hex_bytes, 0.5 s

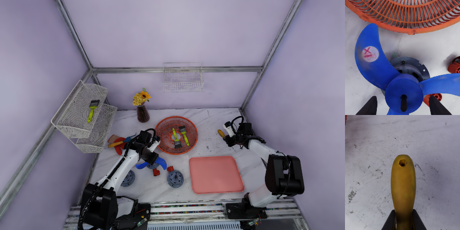R 361 827 514, -27 78 56, 90 1 43, 20. L -128 801 372, 18 94 28, 84 0 -55, 62. Camera 906, 0 75 66, 100 0 0

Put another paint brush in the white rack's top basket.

800800800800800800FFFB1788789E99E8B7573654
